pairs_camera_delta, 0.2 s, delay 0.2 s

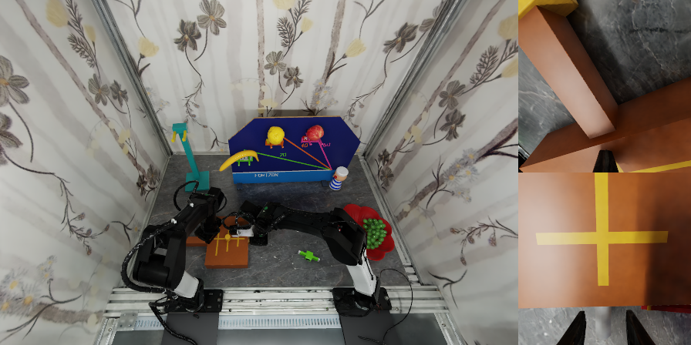R -17 282 890, -21 60 77, 0 -79 62, 34. L -198 269 869, -8 70 71, 49 -59 64, 0. Camera 912, 1 -63 -78

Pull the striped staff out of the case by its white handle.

R: position x=+1 y=+12 z=+12 rotation rx=-1.1 ry=+1.3 rz=-1.1 grip=+1 | L: position x=-3 y=+20 z=+20 rotation rx=-1.6 ry=-0.6 rz=+0.4
